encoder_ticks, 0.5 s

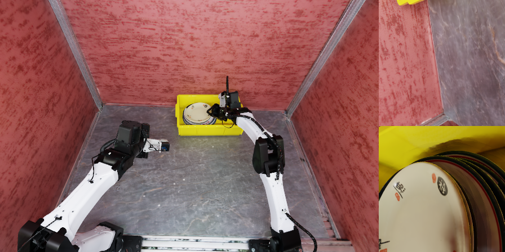R joints 14 148 131 -25 -21 30, 629 -79 95, 58 51 -63, 11 -82 -56, 27. L joints -17 67 54 -22 -7 84, 356 216 232, 81 -12 -57, -57 8 -82, 91. Camera -114 56 883, 63 -2 -78, 2 -100 4
2209,3729,3537,1767,1810,2388,27,1855,2808,2659,1801,1966,3009,91

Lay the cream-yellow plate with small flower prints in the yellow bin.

2193,3670,3531,1724,1829,2376,28,1855,2808,2659,1801,1966,3009,91
